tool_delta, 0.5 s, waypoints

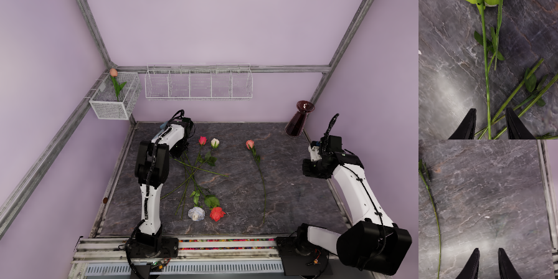R 442 692 420, 8 91 40, 99 -1 -17, 24. L -175 791 582, -31 94 14, 47 3 88, 35. Camera 866, 1 75 66, 100 -1 0

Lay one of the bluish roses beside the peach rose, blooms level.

R500500500500500500501 L492494529500499497501
